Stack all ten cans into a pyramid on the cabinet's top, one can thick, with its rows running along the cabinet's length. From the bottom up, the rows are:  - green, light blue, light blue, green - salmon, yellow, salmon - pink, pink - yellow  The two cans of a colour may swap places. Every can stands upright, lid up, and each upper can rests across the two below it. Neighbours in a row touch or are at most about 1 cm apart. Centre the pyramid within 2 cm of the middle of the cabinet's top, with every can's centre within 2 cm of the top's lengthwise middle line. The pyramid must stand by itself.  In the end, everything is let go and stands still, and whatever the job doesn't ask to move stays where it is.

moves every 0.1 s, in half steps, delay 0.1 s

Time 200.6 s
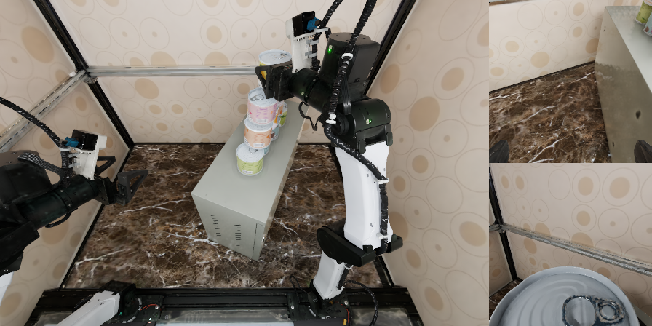C550 R520553368448506585586501552075 L434593327538538585591500460097

R497508518
R499500512508502502490
R502498508508502502490
R504498504506502502490
R504502506
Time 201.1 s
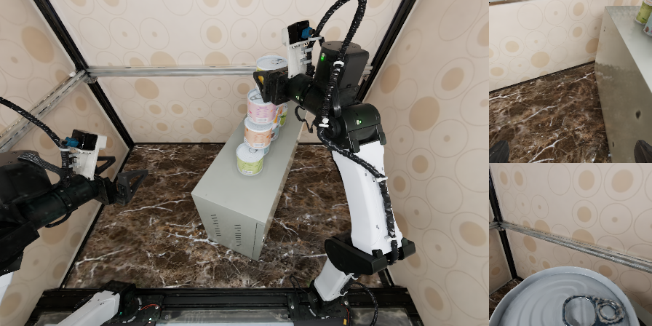C550 R519556369448505585585501552075 L434593327538538585591500460097

R502502508504502502507
R502502508
R502502508500502500518
R502504508500502500517
R502508508498502498516
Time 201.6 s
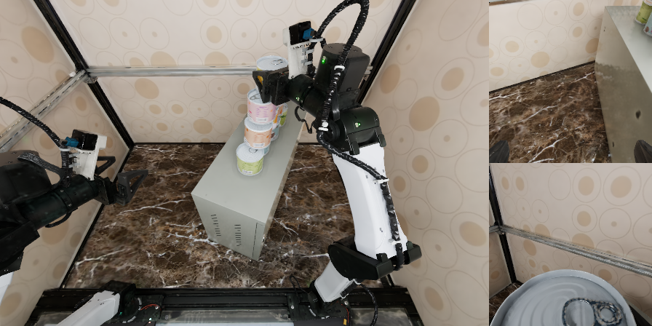C550 R519553369448500585585500552091 L434593327538538585591500460097

R501520512492502498506
R504532506488500495500
R510532497488500495500
R523532475488500495500
R535526454490498497500
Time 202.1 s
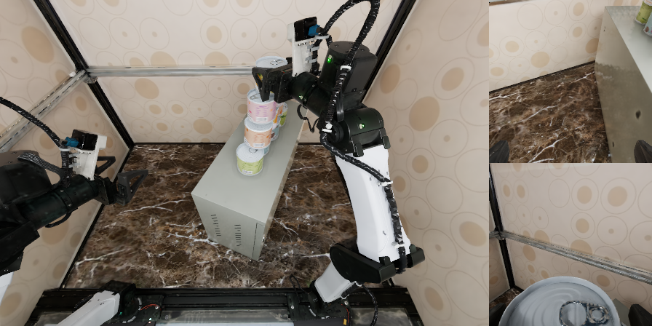C550 R521553368449499586586500551096 L434593327538538585591500460097

R548518437494496500500
R554514431496492500500
R545514443498492500500
R541520450498490502500
R539530456496490502500
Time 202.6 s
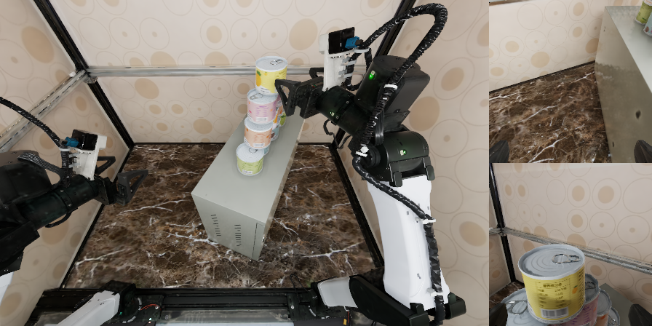C550 R534552353448497586586499552096 L434593327538538585591500460097

R536534466494490502500
R538530462496490502500
R541528456498490502500
R538532460496492502500
R538530458496492504500
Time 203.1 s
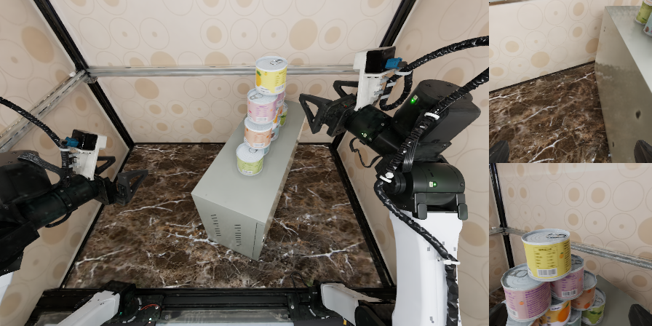C550 R546555342449495586586500551096 L434593327538538585591500460097

R536530460496490504500
R538534466494492504500
R519530485492490504500
R513530491492490504500
R514532497490492505500
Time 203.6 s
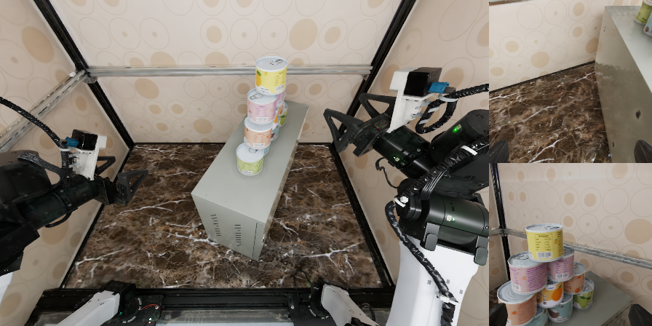C550 R553555332448490585586497552096 L434593327538538585591500460097

R524536497488496505500
R522532497488496505500
R518530499488494505500
R512530507488494507500
R513532511488496507500
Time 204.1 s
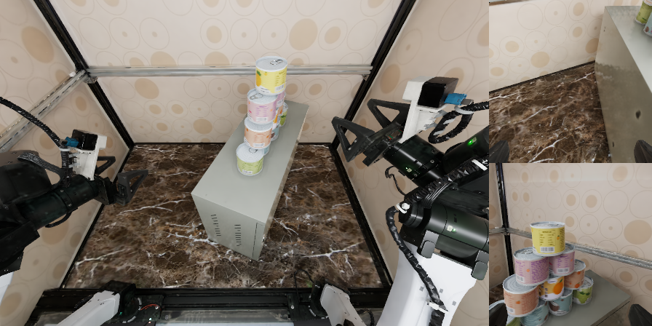C550 R557556328449490585586496551096 L434593327538538585591500460097

R515532511488496507500
R522530509486498507500
R522530507485498509500
R517528511485498509500
R515530517485498509500
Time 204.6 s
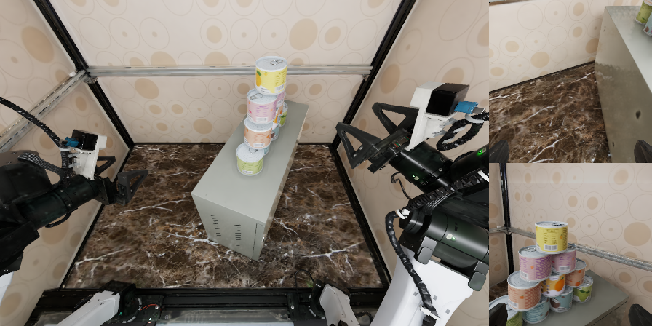C550 R558556325449489585586494551096 L434593327538538585591500460097

R513530521485498509500
R515530521485500511500
R515530523485500511500
R515528523485500511500
R515524521487500509500
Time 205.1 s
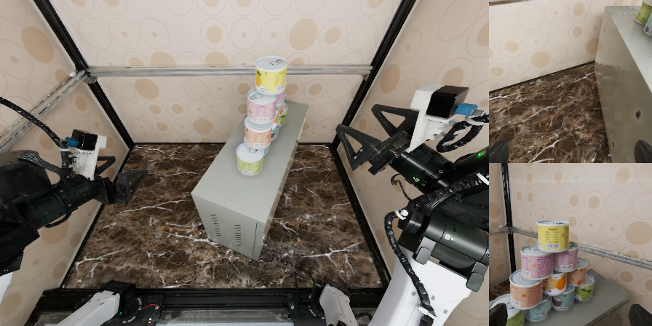C550 R558557325448489585585495552096 L434593327538538585591500460097

R513520517490500507500
R509516513490500505500
R504510506494500504500
hold
R496496496
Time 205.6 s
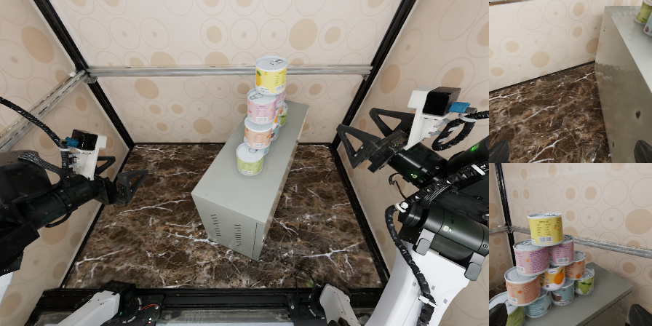C550 R560560328448492585585502552096 L434593327538538585591500460097

R494494494
R496494494
R496494496
R498496498
R498496498
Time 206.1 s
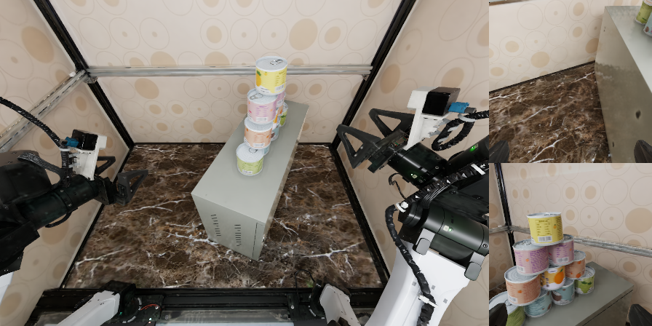C550 R560560328448492585585502552096 L434593327538538585591500460097

R500496498
hold
R498496498
R498496498
hold
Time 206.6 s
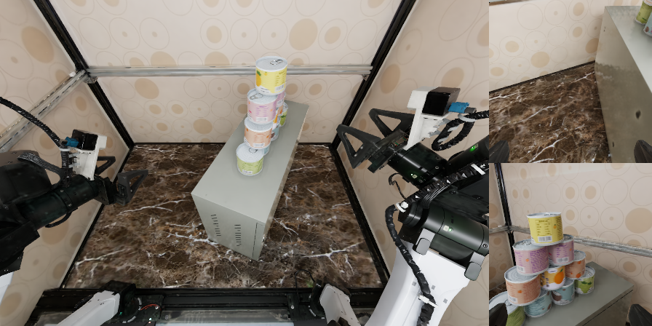C550 R560560328448492585585502552096 L434593327538538585591500460097

hold
hold
hold
hold
hold
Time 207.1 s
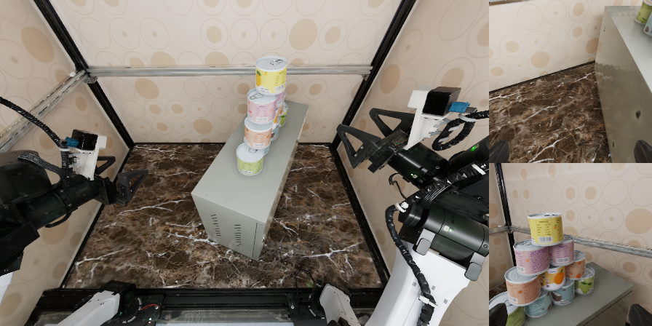C550 R560560328448492585585502552096 L434593327538538585591500460097

done
